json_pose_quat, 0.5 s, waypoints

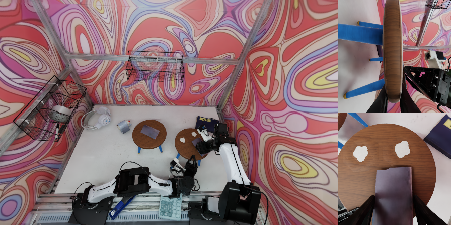R 313 -273 160, 40 31 -86, 51 -86 -8, 67. L 243 -223 126, 97 -26 -1, 1 -3 100, 20. Camera -117 -80 915, 67 2 -74, 7 -100 4
{"right": {"position": [0.313, -0.273, 0.160], "rotation": [0.105, -0.933, -0.245, -0.242], "gripper": 0.067}, "left": {"position": [0.243, -0.223, 0.126], "rotation": [0.552, 0.570, 0.427, 0.433], "gripper": 0.020}}

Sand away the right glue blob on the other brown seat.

{"right": {"position": [0.345, -0.276, 0.144], "rotation": [0.061, -0.925, -0.242, -0.286], "gripper": 0.057}, "left": {"position": [0.242, -0.224, 0.126], "rotation": [0.554, 0.571, 0.426, 0.431], "gripper": 0.010}}
